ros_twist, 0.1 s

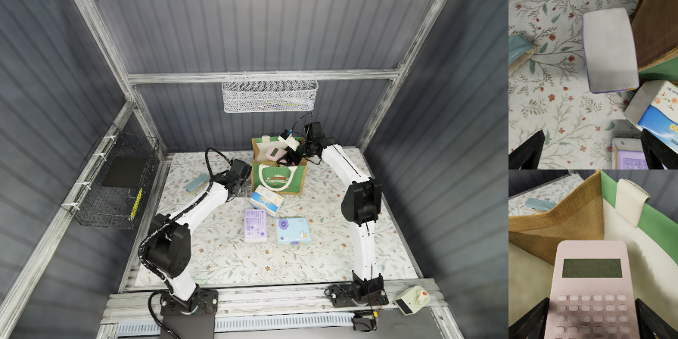R 541 -82 192, 35 69 -63, 86 -50 -8, 81. L 397 141 150, 53 3 -85, -1 -100 -5, 90. Camera -101 66 903, 62 -1 -78, -4 -100 -1

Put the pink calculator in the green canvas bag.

right_twist: {linear: {x: -0.002, y: -0.001, z: 0.003}, angular: {x: 0.00, y: 0.00, z: 0.00}}
right_gripper: {position: 0.090}
left_twist: {linear: {x: 0.076, y: -0.004, z: -0.074}, angular: {x: -0.02, y: -0.01, z: -0.07}}
left_gripper: {position: 0.090}
